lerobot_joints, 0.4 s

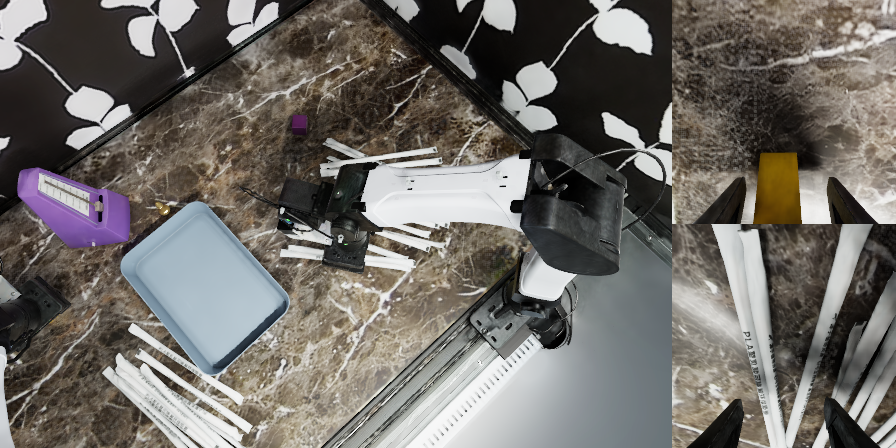R joints 34 104 67 -53 1 -4, 265 -129 35, -1 -1 -100, 61 -80 0, 64. L joints 5 131 102 -39 -1 -2, 527 343 26, 37 3 -93, 10 -99 1, 58. Camera 138 13 781, 22 -20 -96, -65 -76 0
{"right_j1.pos": 33.9, "right_j2.pos": 104.0, "right_j3.pos": 67.0, "right_j4.pos": -52.8, "right_j5.pos": 0.9, "right_j6.pos": -4.0, "right_grip.pos": 69, "left_j1.pos": 5.1, "left_j2.pos": 131.1, "left_j3.pos": 102.2, "left_j4.pos": -38.6, "left_j5.pos": -1.4, "left_j6.pos": -1.9, "left_grip.pos": 63}

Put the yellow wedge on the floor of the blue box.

{"right_j1.pos": 34.0, "right_j2.pos": 103.9, "right_j3.pos": 65.5, "right_j4.pos": -51.5, "right_j5.pos": 0.9, "right_j6.pos": -4.1, "right_grip.pos": 69, "left_j1.pos": 5.4, "left_j2.pos": 131.2, "left_j3.pos": 101.3, "left_j4.pos": -38.6, "left_j5.pos": -2.0, "left_j6.pos": -1.9, "left_grip.pos": 63}
